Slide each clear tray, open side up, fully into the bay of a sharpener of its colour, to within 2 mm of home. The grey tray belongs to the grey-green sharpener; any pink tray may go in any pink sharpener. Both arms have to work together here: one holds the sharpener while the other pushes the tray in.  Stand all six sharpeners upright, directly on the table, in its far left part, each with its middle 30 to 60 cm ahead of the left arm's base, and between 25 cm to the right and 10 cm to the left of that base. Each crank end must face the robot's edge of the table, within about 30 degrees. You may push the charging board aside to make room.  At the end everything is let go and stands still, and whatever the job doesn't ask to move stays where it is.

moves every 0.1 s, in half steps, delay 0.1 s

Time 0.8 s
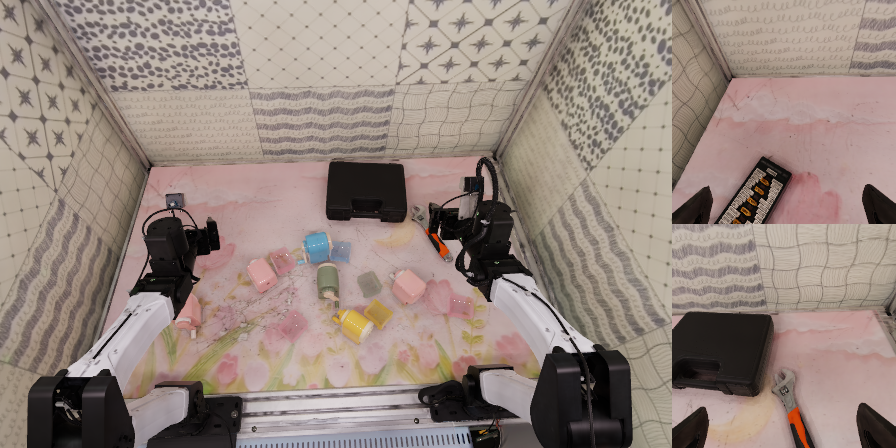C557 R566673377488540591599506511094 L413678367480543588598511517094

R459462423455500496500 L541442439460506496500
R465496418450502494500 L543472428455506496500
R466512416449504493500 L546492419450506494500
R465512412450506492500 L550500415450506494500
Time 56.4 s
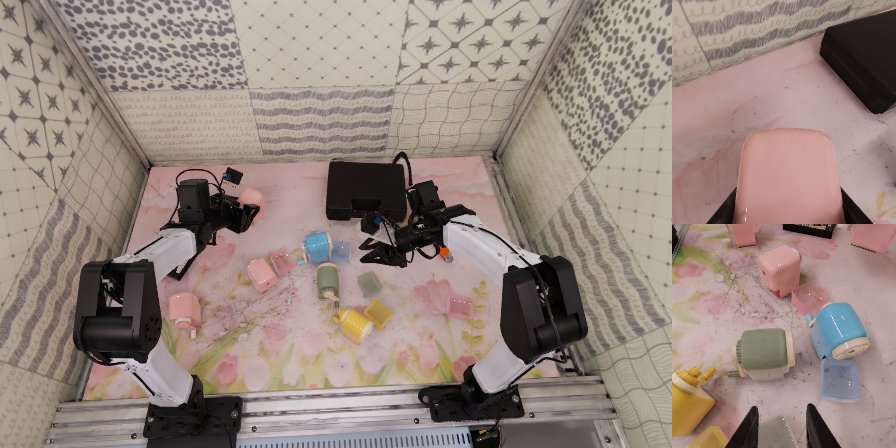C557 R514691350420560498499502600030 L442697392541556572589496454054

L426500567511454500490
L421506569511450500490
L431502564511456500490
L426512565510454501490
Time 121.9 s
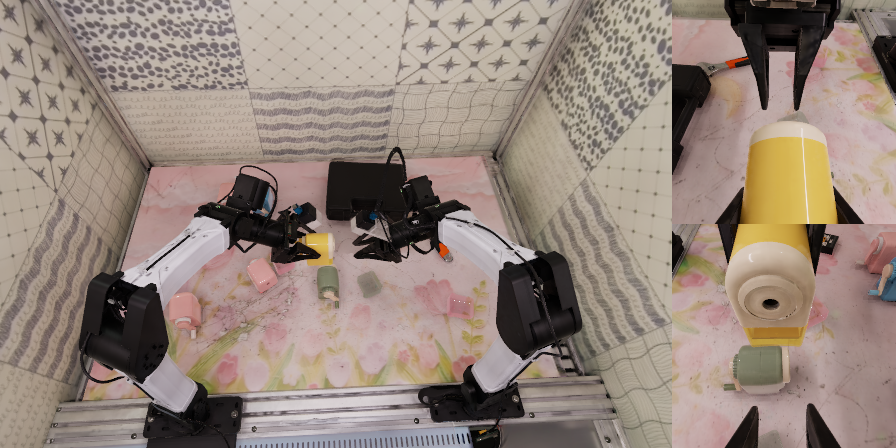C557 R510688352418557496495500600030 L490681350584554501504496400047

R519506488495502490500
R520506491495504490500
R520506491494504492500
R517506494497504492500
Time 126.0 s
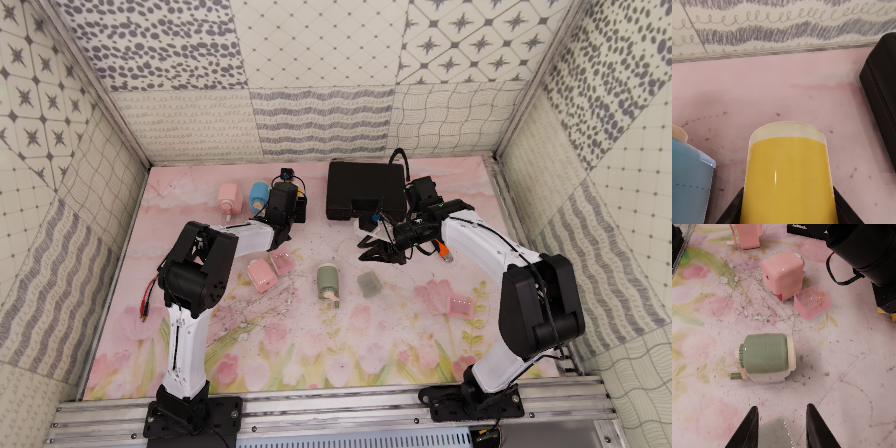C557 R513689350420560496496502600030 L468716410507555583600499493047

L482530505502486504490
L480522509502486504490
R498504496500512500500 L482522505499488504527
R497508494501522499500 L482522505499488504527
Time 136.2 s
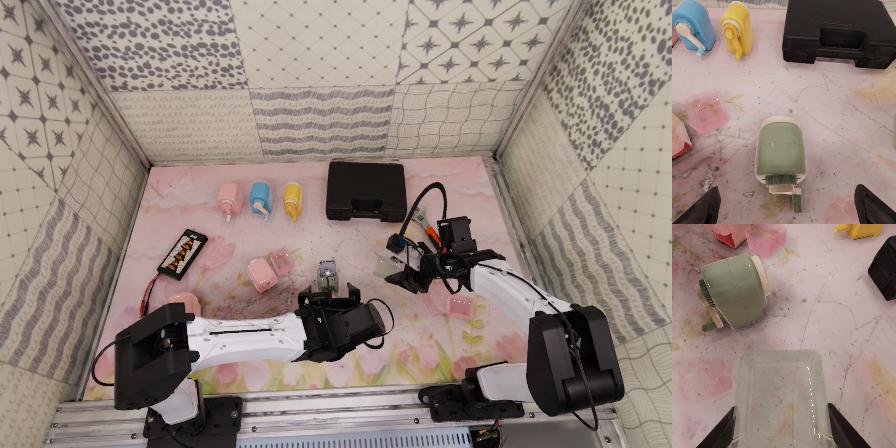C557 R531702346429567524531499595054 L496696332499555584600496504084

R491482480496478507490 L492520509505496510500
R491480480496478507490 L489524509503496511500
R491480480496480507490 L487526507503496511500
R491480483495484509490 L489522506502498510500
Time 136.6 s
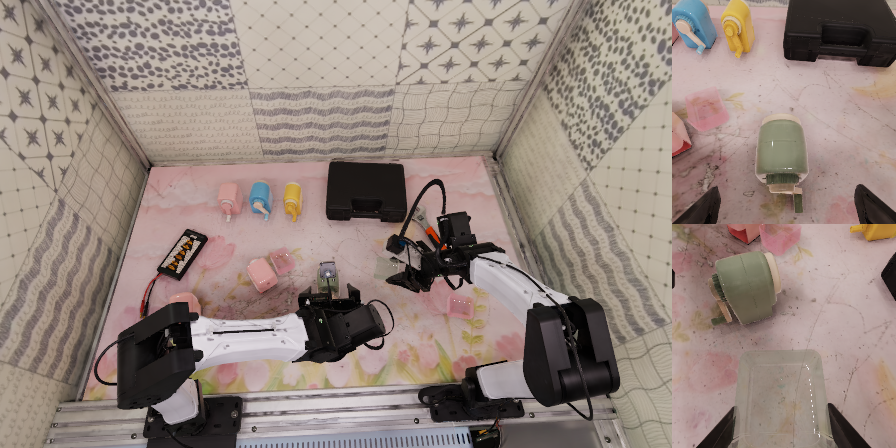C557 R531702345429568518524499597054 L496697332498555584600497504084

R491482483495486509490 L490516507503498508500
R491482486496490510490 L490512507503498508500
R490480488496492510490 L493510507503498508500
R490480488496492510490 L492510506502498510500
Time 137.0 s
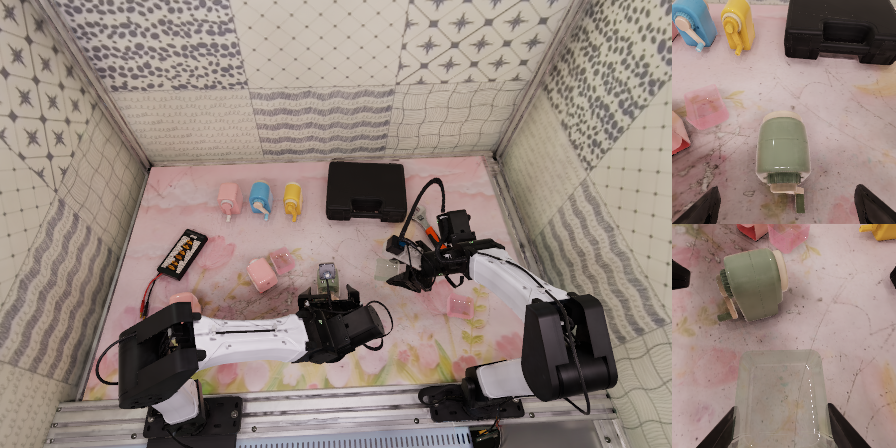C557 R531702344428568515521500598054 L496699332498555584600497504084

R490482490497494509490 L492510506503498511500
R493486493499496507490 L492510506502498510500
R497494494 L493506504503498508500
R499496499 L494500503
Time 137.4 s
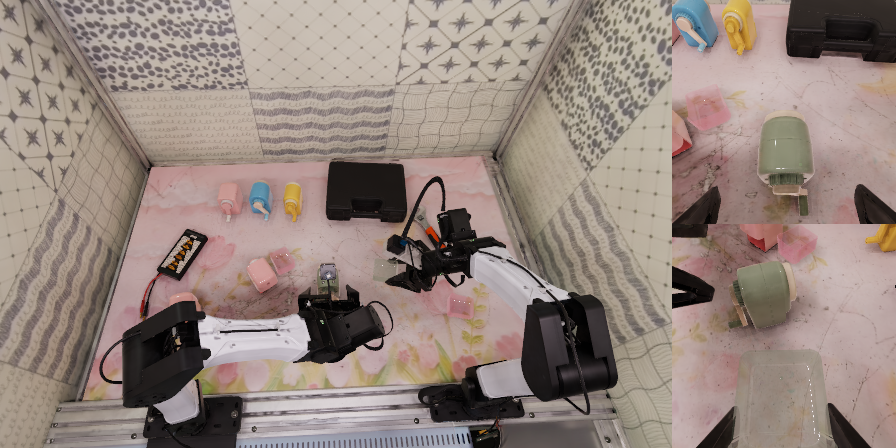C557 R530700343425565512518502598054 L495700333496554584600499505084

L496498502
hold
hold
hold
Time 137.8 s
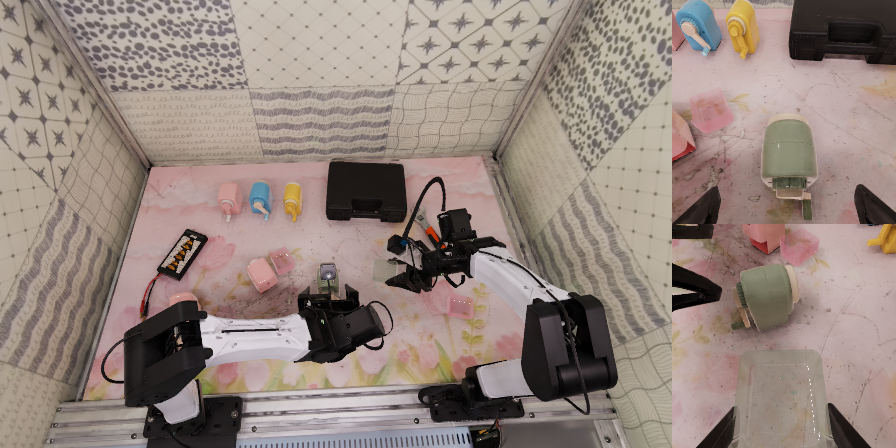C557 R530699343425565512518503598054 L495700333495553585600500505084

hold
L500522514499500499506
L501544528499500499506
L500562541
L507568542
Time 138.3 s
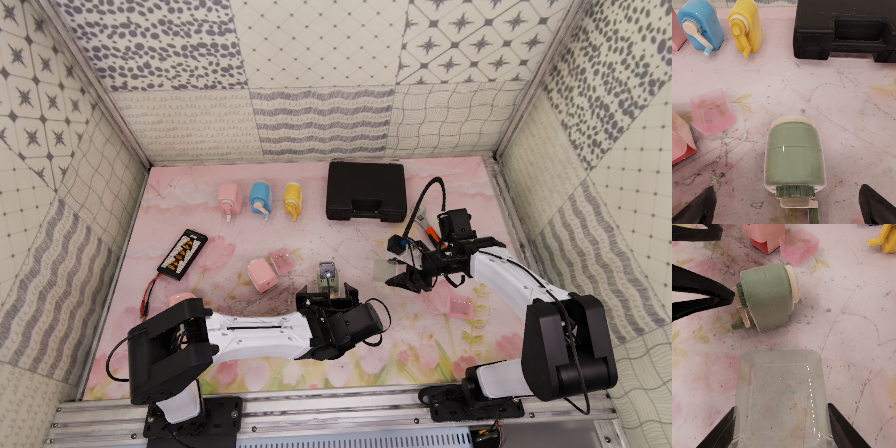C557 R530699343425565512518503598054 L493703336492553585600503507089

L515556536498506493500
L522546532498506490500
L523534525500506489500
L522528521500506489500
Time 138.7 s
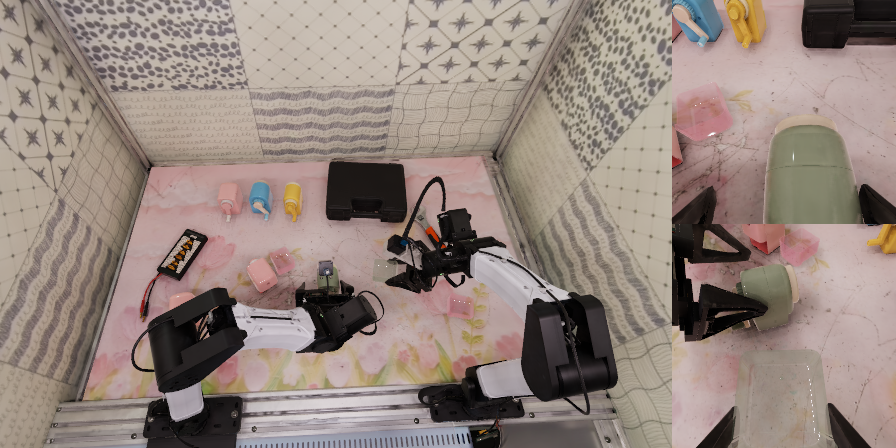C557 R530699343425565512518503598054 L491713342490553585600506508089

L517520511498506490500
L517514505497506492500
L516508501497506492482
L514508500496506493482
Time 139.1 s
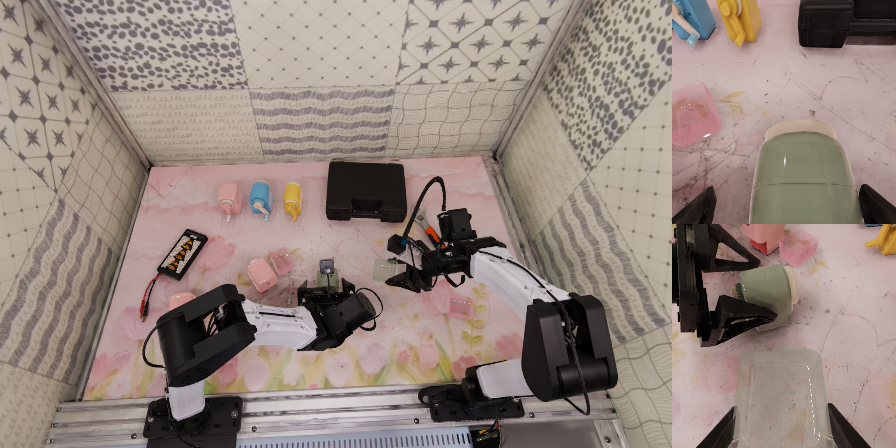C557 R530699343425565512518502598054 L492715344491552585600504507085

L511508497496504493490
L511508497496504493500
L508508497497504494500
L506506497
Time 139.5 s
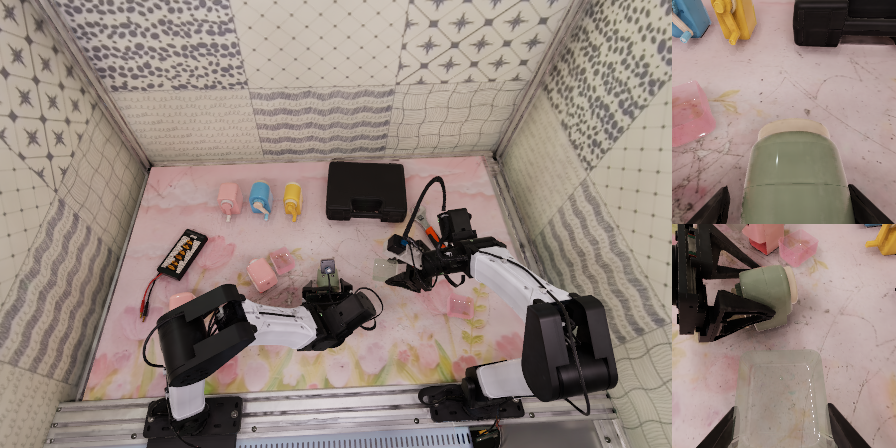C557 R530699343425565512518502598054 L493716344494553585600502506072

L503502500499502499467
L503500500499500499467
L500498500500500500483
L500498500500500500483
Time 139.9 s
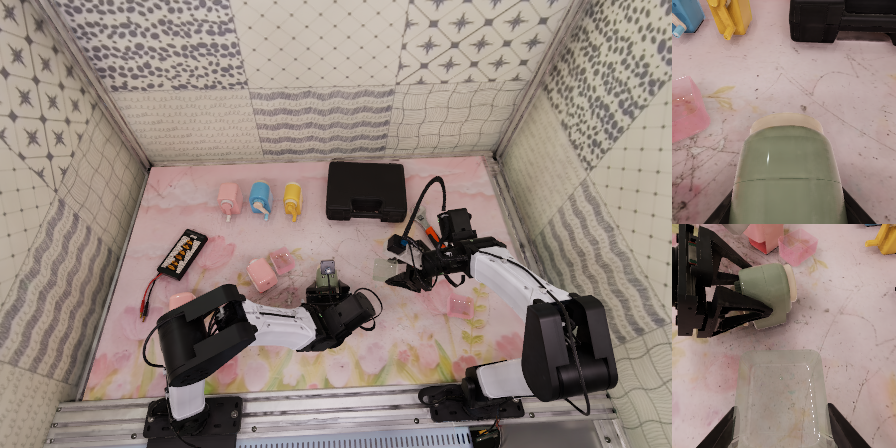C557 R530699343425565512518502598054 L494717344495554584600501505057

L500498500500500500483
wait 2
L501488501
L501476501501500499490
L504452504501500496490
L507426504503500494490
L503412506504512493490
L500406508507524493490
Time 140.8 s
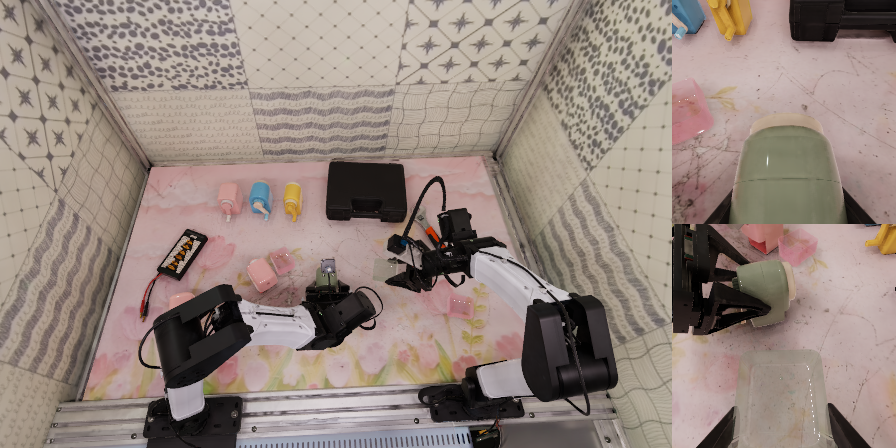C557 R530699343425565512518502598054 L494714344496555583600502504057

L496416510505536494490
L499432510506546497490
L509440511506554497490
L517440511508558494490
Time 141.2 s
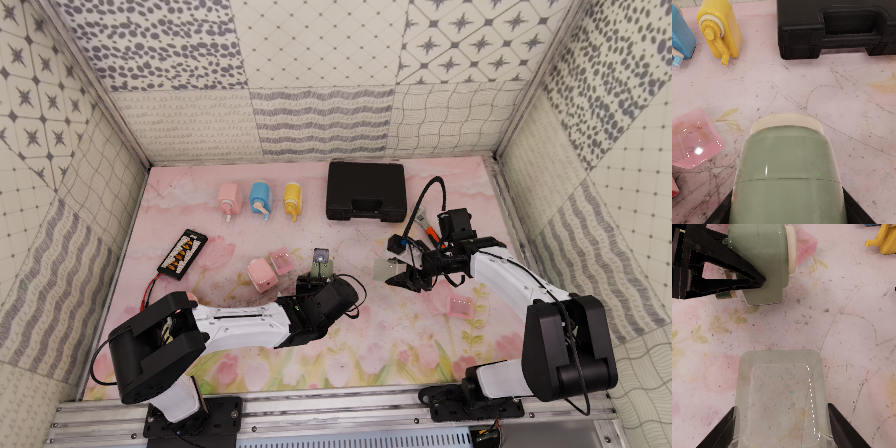C557 R530699343425565512518502598054 L491706344506556583600502492057

L523436511508560491490
L526432511510562490490
L529432508510564490490
L527434503510564490490
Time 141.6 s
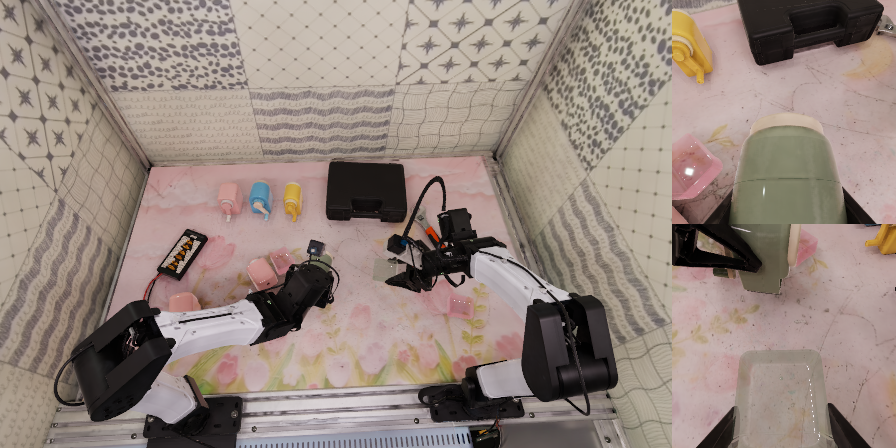C557 R530699343425565512518502598054 L489702346528559576593502464057

L530428503511566488490
L530422503512566487490
L527422501514568488490
L528420499514568488490
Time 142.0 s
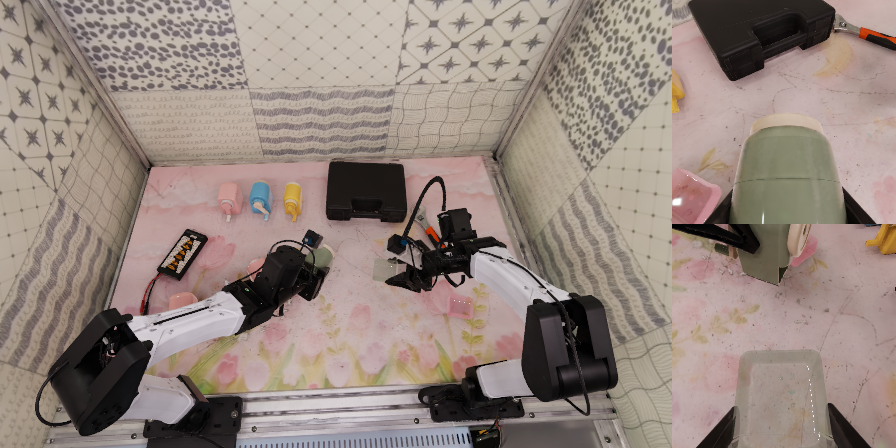C557 R530699343425565512518502598054 L488698348547560565581499441057

L531422499511568488490
L531428496511570488490
R473498511500498503490 L528430493511570488490
R447496519500498508490 L524440492508570491490
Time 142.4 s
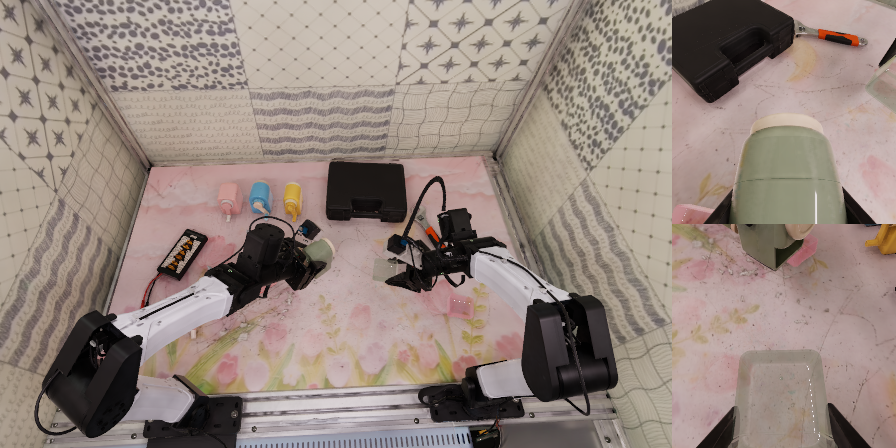C557 R530699343425565512518502598054 L488693351564559549562498422057

R429496532500498514490 L522446488505568491490
R428502536498500514490 L521446487507562490490
R440504537498502514490 L519450482507554490490
R447498533499502513490 L518456481507548490490
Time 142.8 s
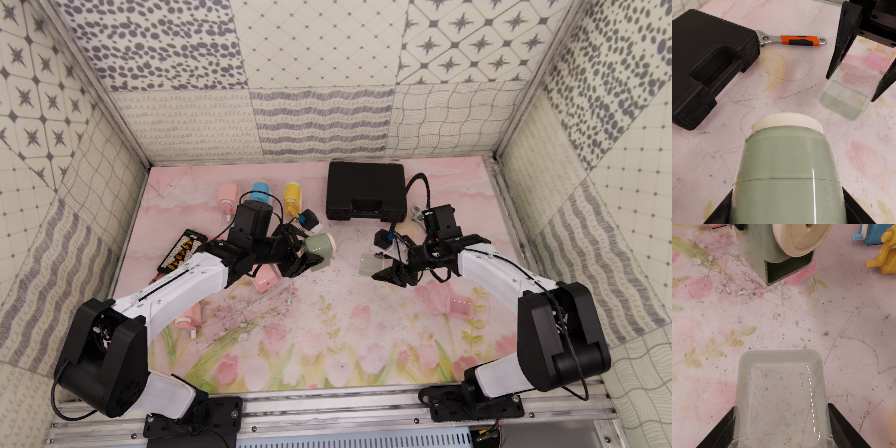C557 R521699347422561512517502599054 L488688352575559531540496408057

R454496528500502511490 L516460483507542490490
R458498524499500510490 L514460485505536489490
R465502519499500510490 L511462488505532489490
R472504515499500507490 L512462490505528489490
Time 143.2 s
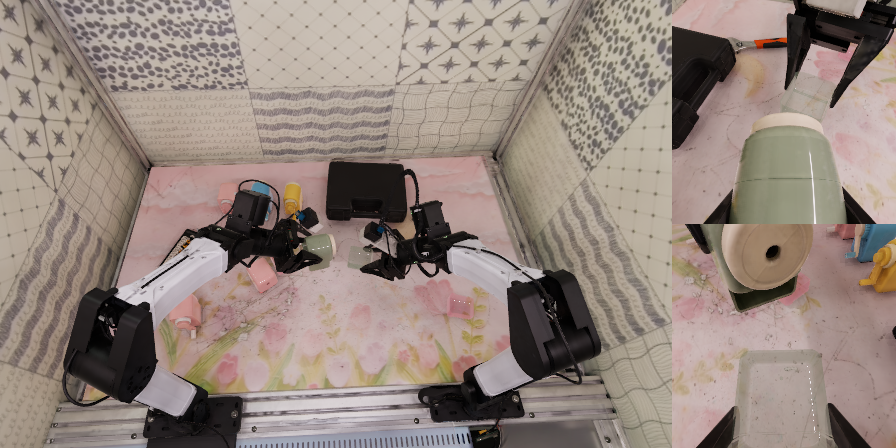C557 R515698351419558513518503598054 L489686351579558518525495403057

R476504511497500506490 L513464493507522490490
R480500503 L511466491504524490490
R483496501 L510466493504526490490
R486494495 L508466497505528489490
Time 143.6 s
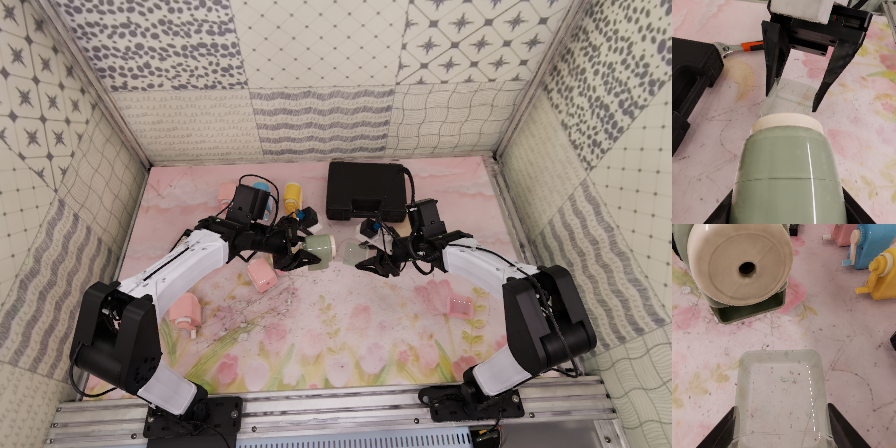C557 R512697352418556514519503598054 L489685351581558511516495401057

R487494496 L510468493505526489490
R491496497 L511470488504520490490
R494496497 L511470488502514489490
R494498497 L511470491502510489490
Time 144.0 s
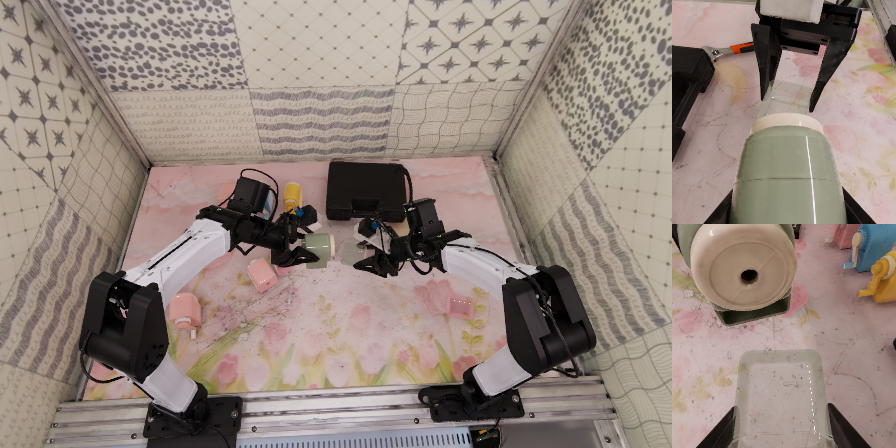C557 R511696352418556513518504598054 L488685351581558504508496400057

R494498497 L511468494504510487490
R494498497 L511468497504508487490
R496498499 L510472498504506490490
L507482498501504493490
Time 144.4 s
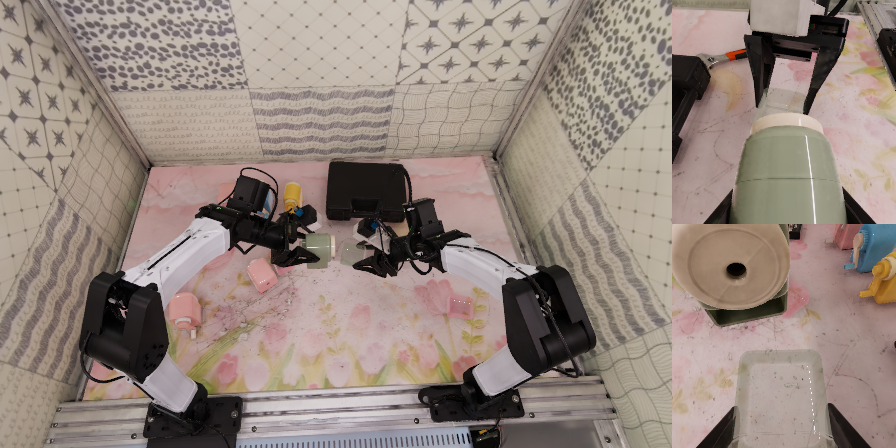C557 R511696352418556513518504598054 L489683350582557502506496400057

L504490498
L503494500
hold
hold
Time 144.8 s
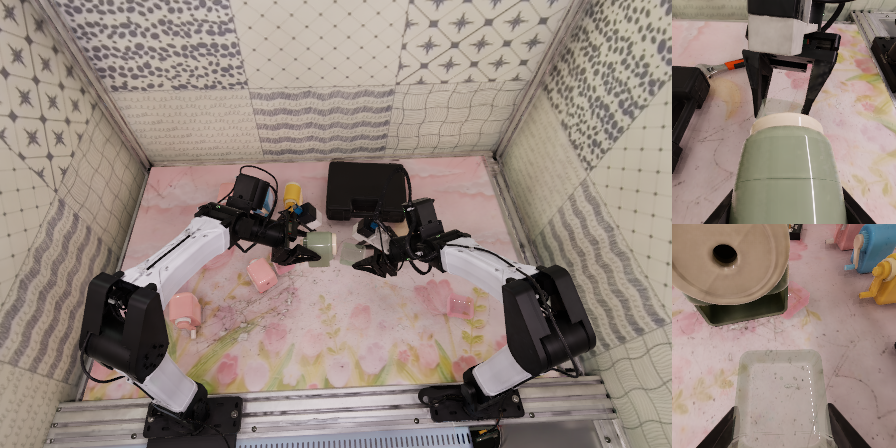C557 R511696352418556513518504598054 L490681350584554501503496400057

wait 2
R489488495498504496490
R478476488497506494490
R476468488498506496490
R481466493500506497490
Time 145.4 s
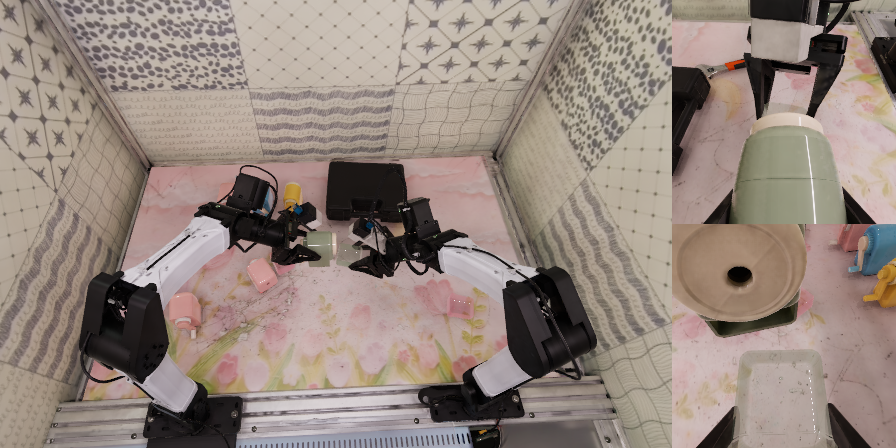C557 R508694350418556512518504598054 L490681350584554501503496400057

R492474500498506496490
R496480499497506497490
R500484497
R498484496
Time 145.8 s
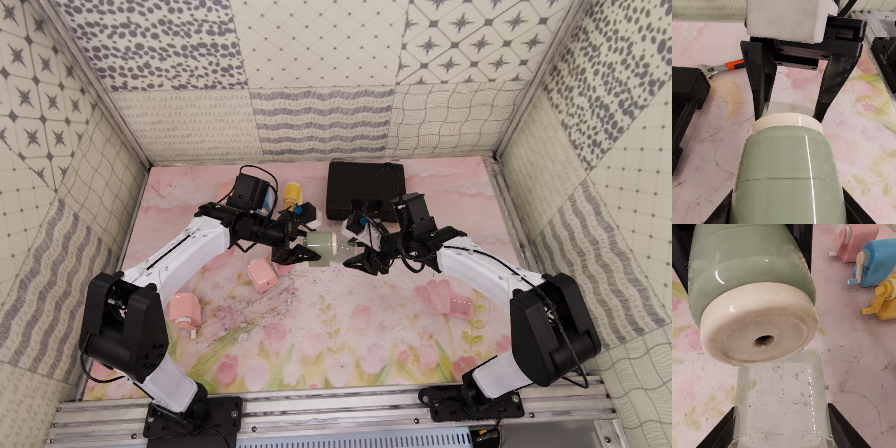C557 R505689350419557513519504598054 L490681350584554501503496400057

R496488499
R493490499
R490494499
R490498499
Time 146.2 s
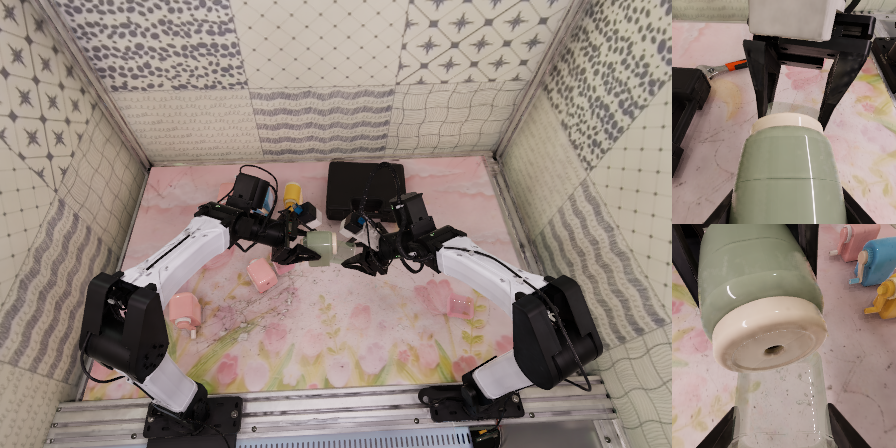C557 R504688349419558513520506598054 L490681350584554501503497400057

R493500490
R498502482
R501504482503500500490
R502504480
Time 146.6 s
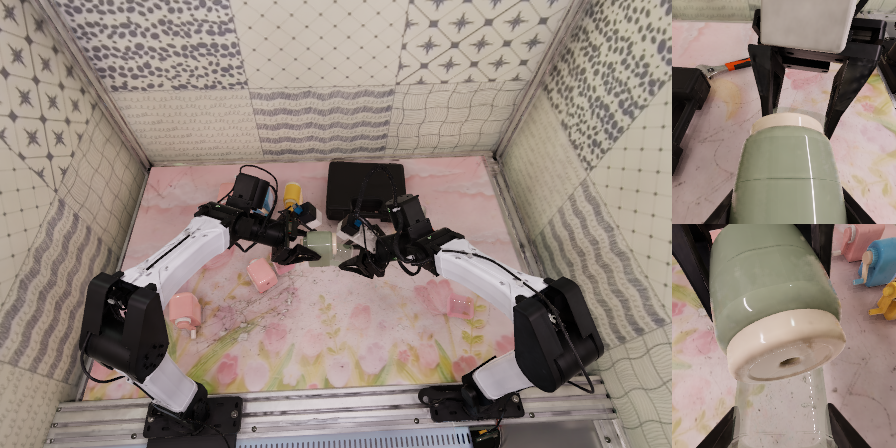C557 R503688347420558513520505598054 L490681350584554501503496400057

R497504489501486501490 L497502503
R491506492501476501490 L497502503
R487504496500466500490 L499502504
R483504498499458501490 L499502504
